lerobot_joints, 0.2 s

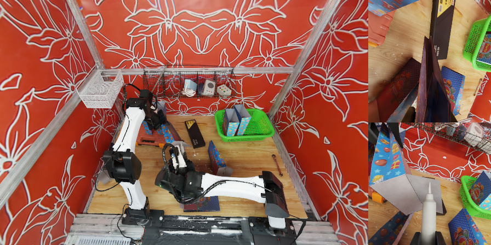R joints 83 113 97 -37 73 33, 216 117 253, 97 4 -24, 11 -95 30, 16. L joints -3 103 111 -79 25 -31, 384 222 262, 30 -44 -85, 35 -78 53, 28. Camera -151 72 881, 67 6 -74, 7 -100 -2
{"right_j1.pos": 83.0, "right_j2.pos": 113.0, "right_j3.pos": 96.9, "right_j4.pos": -36.6, "right_j5.pos": 73.0, "right_j6.pos": 33.5, "right_grip.pos": 17, "left_j1.pos": -2.5, "left_j2.pos": 102.6, "left_j3.pos": 111.1, "left_j4.pos": -78.6, "left_j5.pos": 25.1, "left_j6.pos": -31.4, "left_grip.pos": 29}

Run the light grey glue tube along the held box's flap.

{"right_j1.pos": 82.9, "right_j2.pos": 113.2, "right_j3.pos": 97.7, "right_j4.pos": -36.9, "right_j5.pos": 73.0, "right_j6.pos": 33.8, "right_grip.pos": 12, "left_j1.pos": -2.5, "left_j2.pos": 102.6, "left_j3.pos": 111.1, "left_j4.pos": -78.6, "left_j5.pos": 25.1, "left_j6.pos": -31.4, "left_grip.pos": 25}
